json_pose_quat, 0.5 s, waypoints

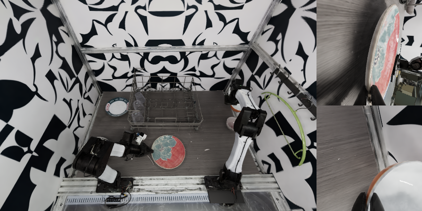R 503 -490 117, 31 -33 -89, -25 -93 26, 5. L 182 105 29, 3 -87 -48, -3 -48 87, 4. Camera -129 63 888, 63 -1 -78, -2 -100 0
{"right": {"position": [0.503, -0.490, 0.117], "rotation": [0.151, 0.967, -0.102, 0.176], "gripper": 0.005}, "left": {"position": [0.182, 0.105, 0.029], "rotation": [0.508, 0.861, -0.005, 0.022], "gripper": 0.004}}

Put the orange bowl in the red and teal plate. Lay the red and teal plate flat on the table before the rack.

{"right": {"rotation": [0.150, 0.967, -0.102, 0.176], "gripper": 0.000}, "left": {"position": [0.179, 0.105, 0.028], "rotation": [0.503, 0.864, -0.003, 0.011], "gripper": 0.000}}
